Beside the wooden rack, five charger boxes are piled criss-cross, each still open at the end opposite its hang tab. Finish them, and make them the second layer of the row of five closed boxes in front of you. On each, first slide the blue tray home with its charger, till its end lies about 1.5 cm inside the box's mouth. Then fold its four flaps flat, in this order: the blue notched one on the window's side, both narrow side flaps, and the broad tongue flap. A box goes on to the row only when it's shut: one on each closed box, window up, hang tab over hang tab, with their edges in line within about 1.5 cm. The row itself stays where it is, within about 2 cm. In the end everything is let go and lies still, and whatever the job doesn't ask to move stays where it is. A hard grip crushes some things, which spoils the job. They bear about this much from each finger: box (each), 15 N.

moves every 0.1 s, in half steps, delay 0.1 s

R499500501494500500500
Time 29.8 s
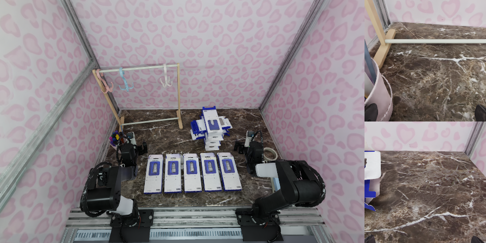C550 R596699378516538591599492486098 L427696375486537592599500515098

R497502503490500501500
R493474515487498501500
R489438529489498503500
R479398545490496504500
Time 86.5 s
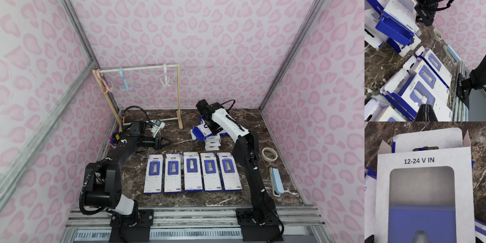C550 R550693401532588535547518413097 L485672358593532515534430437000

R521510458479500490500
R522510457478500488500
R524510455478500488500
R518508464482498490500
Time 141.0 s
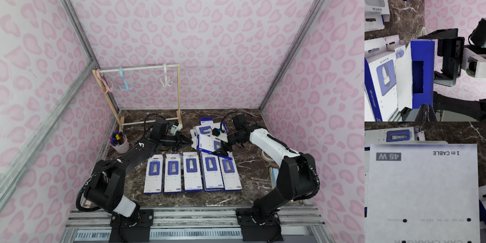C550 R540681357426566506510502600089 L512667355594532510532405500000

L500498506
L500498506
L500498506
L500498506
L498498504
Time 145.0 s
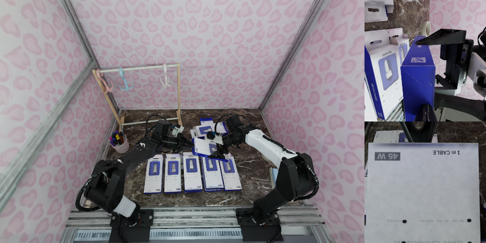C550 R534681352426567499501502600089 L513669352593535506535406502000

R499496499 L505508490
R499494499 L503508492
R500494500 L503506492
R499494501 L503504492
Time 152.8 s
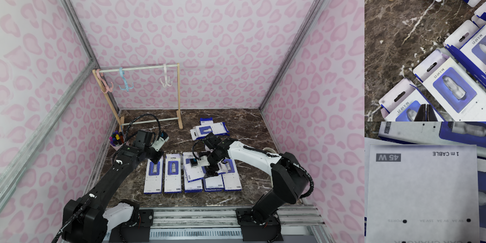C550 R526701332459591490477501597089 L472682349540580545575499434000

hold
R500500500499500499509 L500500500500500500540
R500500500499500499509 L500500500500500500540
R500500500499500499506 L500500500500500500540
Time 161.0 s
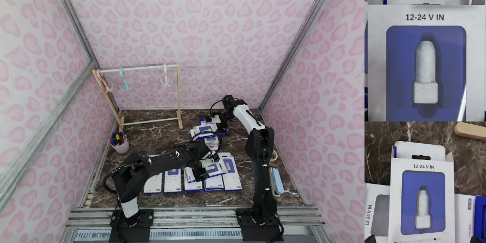C550 R548696402452587510482479596097 L528702332542590509523499403090

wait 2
L500496500
L499492501501498499500
L489480503501486499500
L477470502500474500500
L446460504496442504500
L419450505494414508500
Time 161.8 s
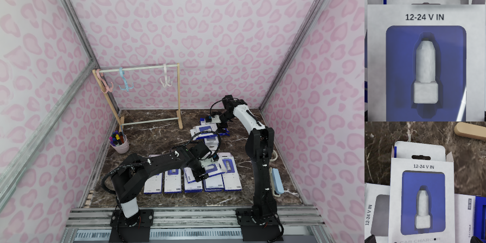C550 R548696402452587510482479596097 L527701332541591510527499404090

L389452508494384508500
L368460509495364510500
L355480507501354507500
L353492507508352503500
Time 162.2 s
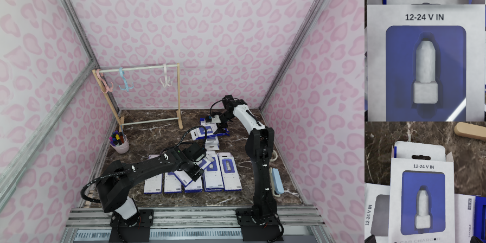C550 R548696402452587510482479596097 L511695332526593525573498431090

L367508505516368499500
L382514507521384496500
L416514508521418496500
L443510510518444496500
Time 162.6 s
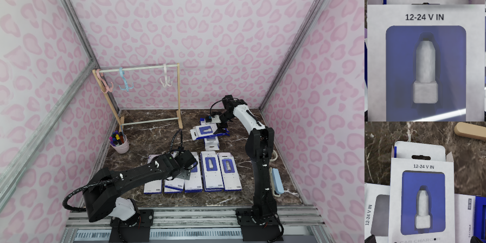C550 R548696402452587510482479596097 L491699330504593537599502484090

L470498512516468496500
L487490512514482498500
L494484514513488496500
L497484514511492497500
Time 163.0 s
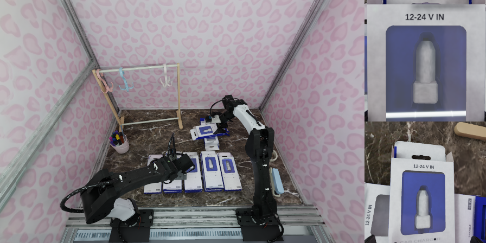C550 R548696402452587510482479596097 L486701329497592539600503500090

L497484514511494497500
L497484514511496497500
L497486511510496499500
L498490507507498499500
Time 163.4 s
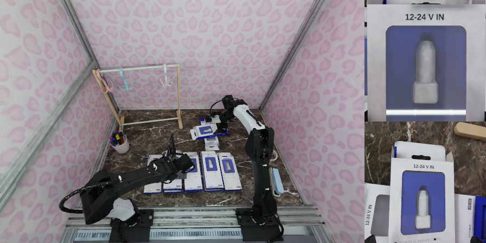C550 R548696402452587510482479596097 L486700330497591542600502502090

L497498503
hold
hold
hold
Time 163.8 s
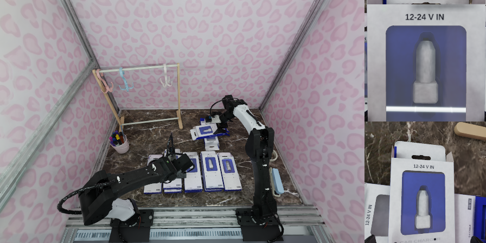C550 R548696402452587510482479596097 L485699331497590544600502503090

hold
L503506500
L506510500496502498500
L504520502494502497500
L504530502493502496500
L504540499493502498500
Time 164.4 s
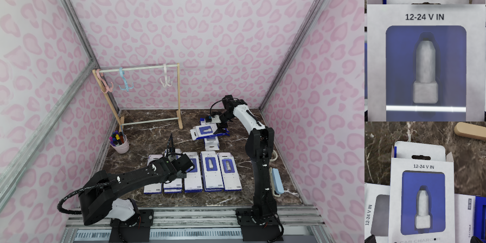C550 R548696402452587510482479596097 L486700331498590544600501503090

L503542500493502498500
L506542500494502500500
L504540499494502500500
L504532499493502501500
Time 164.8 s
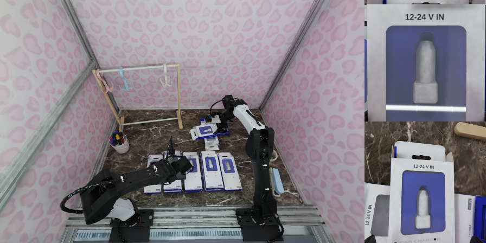C550 R548696402452587510482479596097 L485705331498590544600500503090

L504526499493502501500
L504518499494502500500
L500516497493502501500
L499514496493502501500
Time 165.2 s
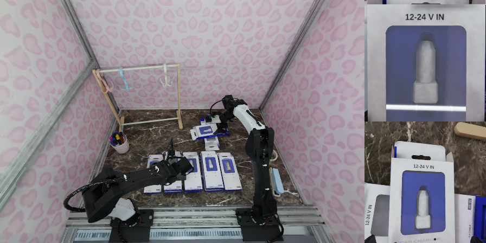C550 R548696402452587510482479596097 L486707331498590544600500503090

L500512497493502501500
L500512497493502501500
L500512497493502501500
L500512497494502503500
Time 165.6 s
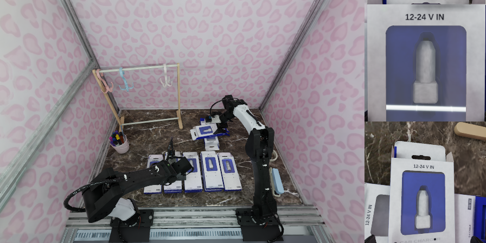C550 R548696402452587510482479596097 L486707331498590543600500503090

L500508497
L501504499
hold
hold
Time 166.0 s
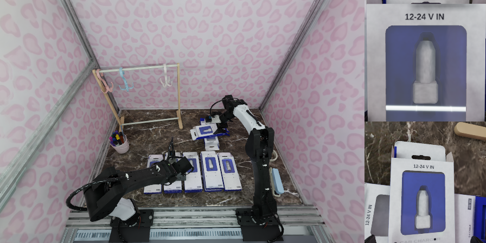C550 R548696402452587510482479596097 L485709331498591542600501503090

L501500499499502499509
L501500499499502499509
L501500499500500500506
hold
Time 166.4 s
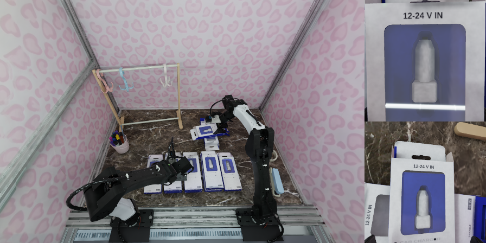C550 R548696402452587510482479596097 L486709331498591541600501502098

L499494501
L498490504503498497500
L498478507507498493500
L500464511509498489500
L503446511513498482500
L505436511515500478500
L515434507506510472500
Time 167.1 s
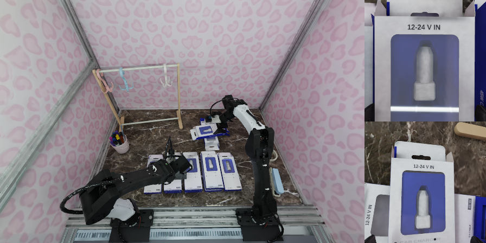C550 R548696402452587510482479596097 L486706332502590543600497503098

L523438503495520469500
L537444509484536463500
L553444516474550455500
L560442526479562446500
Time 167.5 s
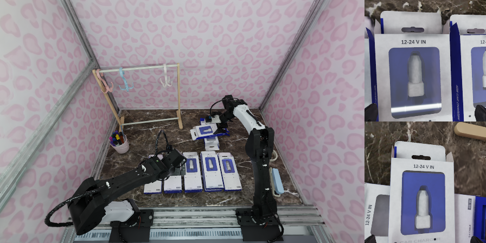C550 R548696402452587510482479596097 L488697334520589540598480497098

L563442531483572436500
L554440537496576429500
L548426545511576421500
L531406553531572416500
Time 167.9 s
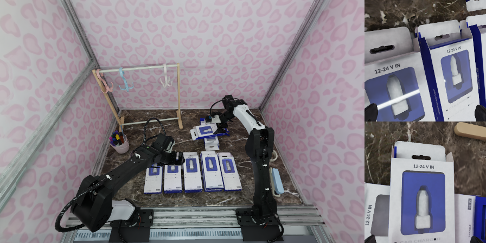C550 R548696402452587510482479596097 L490693341547585524588457482098

L517388558545568411500
L496386556555556415500
L480388552559546422500
L482406533551534441500
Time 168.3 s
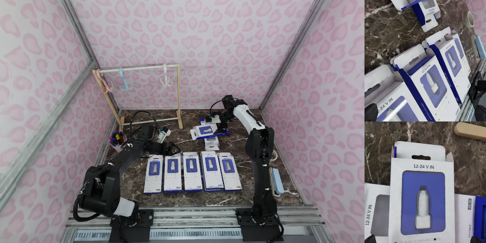C550 R548696402452587510482479596097 L488684352579559516560431459098

L488424522542526457500
L500442508530518474500
L506458503520514484500
L507468502514510489500
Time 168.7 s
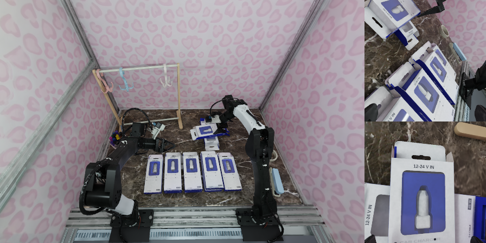C550 R548696402452587510482479596097 L484676357591537516540429442098

L506472503510508490500
L506476503509506492500
L506476503509504492500
L504480502507504493500
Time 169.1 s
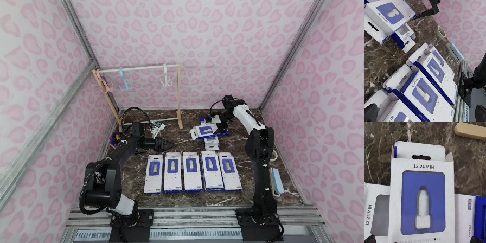C550 R548696402452587510482479596097 L484675357592535515537429439098

L503484503504502496500
L501490501
L500494500
hold
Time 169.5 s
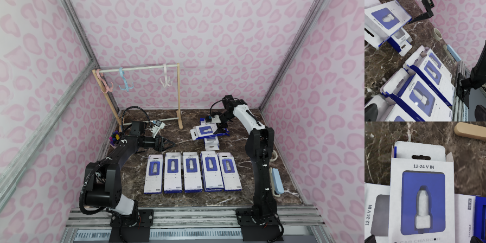C550 R548696402452587510482479596097 L485673358594532515534430437098

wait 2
R499506499 L499500499500500500495
R497510500 L499500499500500500495
R499512499 L499500499500500500494
R497518497497500500500 L501500499500500500494
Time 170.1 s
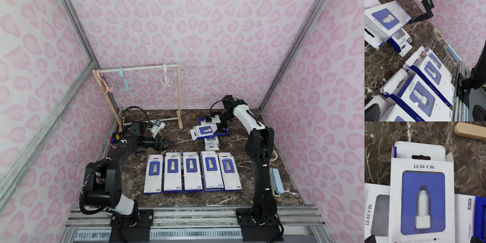C550 R548696402452587510482479596097 L485673358594532515534430437093

R496522496 L501500499500500500494
R496522496496500498500 L501500499500500500494
R496528496 L501502499500500500494
R496530498 L500502497500500500494
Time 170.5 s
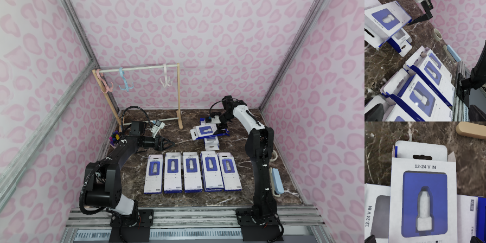C550 R548697402452587510482479596097 L485673358594532515534430437086

R499530499496500498500 L500502497500500500494
R499534499493500498500 L500502497499500501494
R500536500493500498500 L500502497499500501494
R500536500494500497500 L500502497499500501494
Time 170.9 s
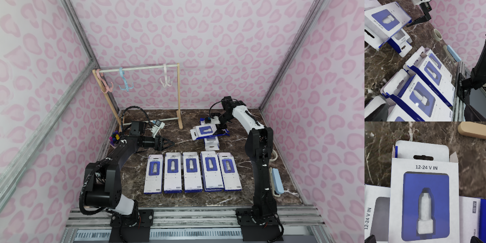C550 R548699401452587509482480596097 L485672358594532515534431437076

R499530501 L500502497499500501494
R500526503497500500500 L501502499499500501494
R500526503 L501504499497500500494
R501526501 L500504500497500500494
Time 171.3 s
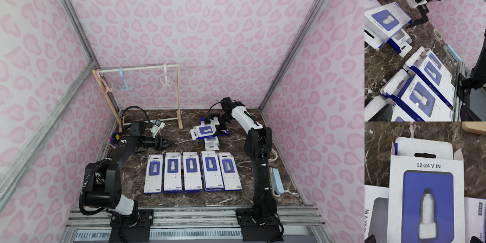C550 R547701402453588508481481596097 L485672358594532515534431436068

R500524500 L499504499497500500494
R501518501 L500504500497500500494
R500518503 L500504500499500501494
R500516506500500500500 L500502500500500500494
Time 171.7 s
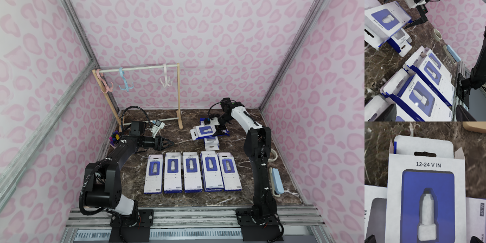C550 R547702402453588508481482597097 L485672358594532515534430437059

R498512513504500499500 L500502500500500500494
R497502514506500500500 L500502500500500500494
R498498516508500500500 L500502500500500500494
R497498517510500502500 L500502500500500500494
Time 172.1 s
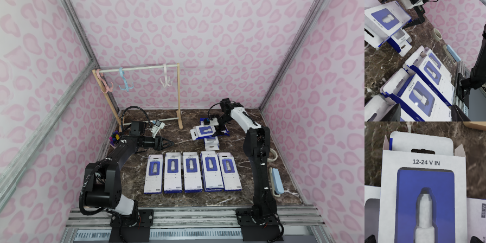C550 R547704403453588508481481596097 L485672358594532515534430437049

R498504513506500500500 L500502500500500500494
R500512506 L501502501500500500494
R500510503 L501500501500500500494
R500516500499500499500 L500500503500500500494
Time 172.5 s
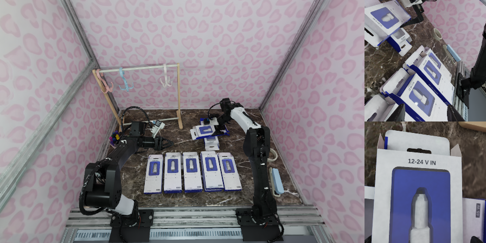C550 R547704405452587510482478596097 L485673357594532515534430437041

R501518499496500498500 L500500503500500500494
R501518499 L500500503500500500494
R501512499 L500500503500500500494
L500500503500500500494
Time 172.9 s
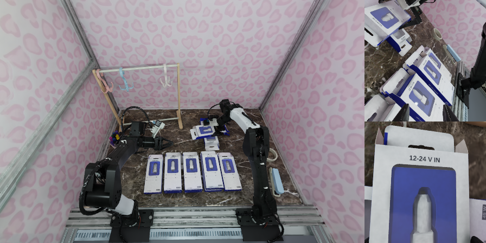C550 R547707404452587509481480596097 L485673357594532515534430437032

L500500503500500500494
L500500503500500500494
R500496500 L500500503500500500494
L501500501500500500494
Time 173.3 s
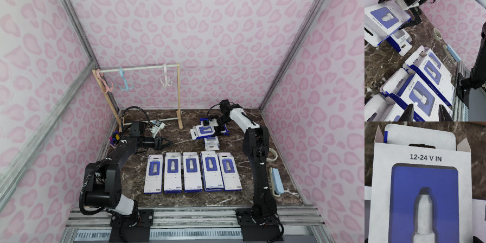C550 R547708404452588509481480596097 L485673358594532515534430437023

L500498500503500500494
L500496500503500500494
L499498501503500500494
L500498500503500500495
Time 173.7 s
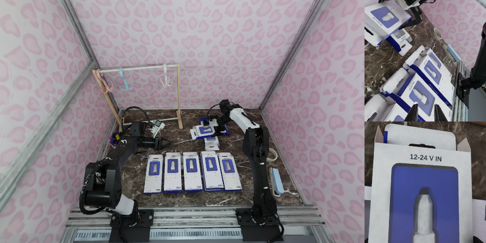C550 R547708404452588509481480596097 L485673358594532515534430438015

L500498500503500500495
L500498500503500500495
L500498500500500500495
hold
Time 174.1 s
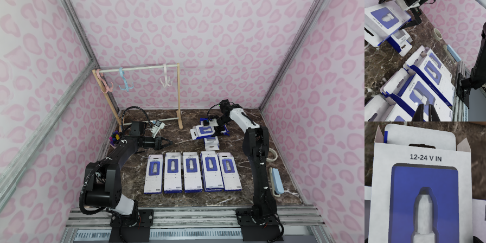C550 R547708404452588509481480596097 L485673358594532515534430437002

hold
hold
hold
hold
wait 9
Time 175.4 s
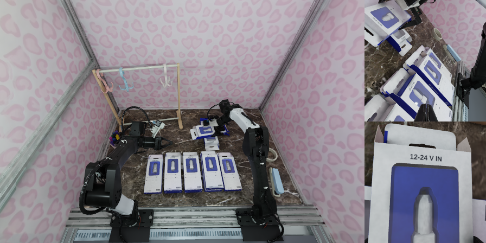C550 R547708404453588509481480596097 L485673358594532515534430437000

R503498494497500500500
R503500486493500498500
R505502476487500498500
R507504466483500497500
R508508459479500495500
R510510452476500495500
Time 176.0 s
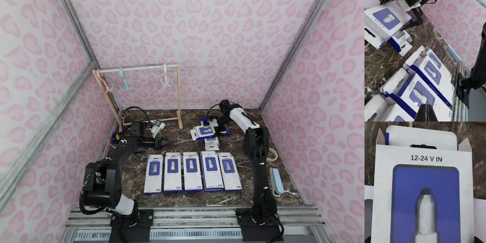C550 R547707402453588505481484597097 L485673358594532515534430437000

R510510452476500495500
R510508452476500495500
R508508459480500497500
R507508466483500497500
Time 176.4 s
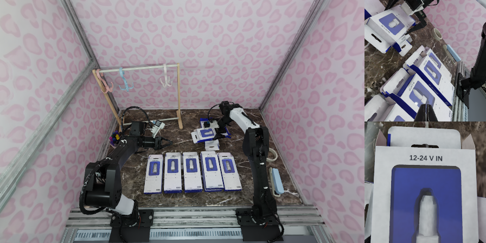C550 R548708397455589497481493598097 L485673358594532515534430437000

R505506476487500498500
R503506480490500498500
R503506486492500500500
R503506489493502498500
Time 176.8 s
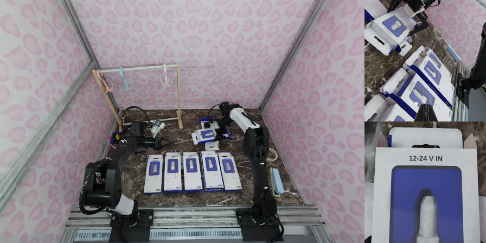C550 R549708395456589494481497598097 L485673358594532515534430437000

R503506489493502498500
R502506490
R502506493
R502506496
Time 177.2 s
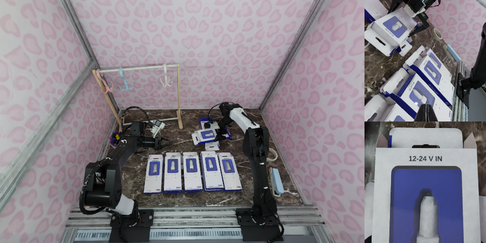C550 R549708394456589493481498598097 L485673358594532515534430437000

R502506496
R500506497
R501506499
R500504497
